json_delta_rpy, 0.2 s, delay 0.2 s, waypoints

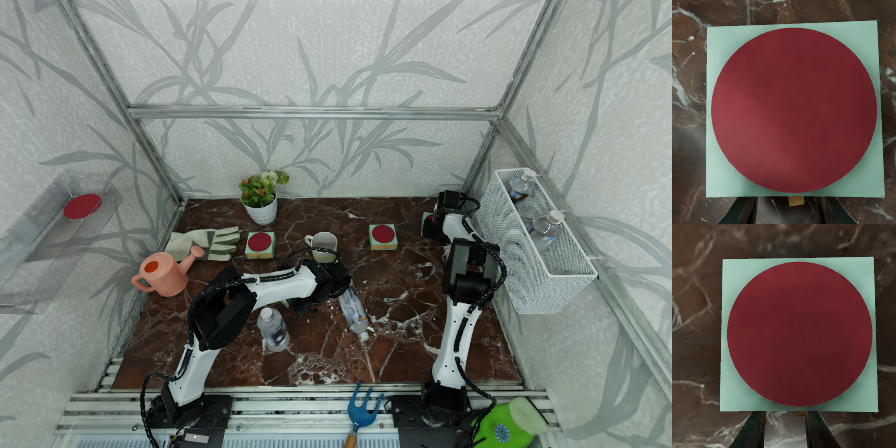R 541 -415 34, 44 -10 -89, -23 -97 0, 29. L 298 54 20, 30 36 -88, 73 -69 -3, 40. Camera -114 -55 896, 63 -1 -77, 0 -100 1

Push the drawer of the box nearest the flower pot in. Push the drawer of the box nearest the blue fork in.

{"right": {"position": {"x": 3.1, "y": -1.0, "z": -4.0}, "rotation": {"roll": -0.4, "pitch": -0.9, "yaw": -0.1}}, "left": {"position": {"x": 5.5, "y": 0.2, "z": 7.8}, "rotation": {"roll": -1.4, "pitch": -0.8, "yaw": -0.3}}}
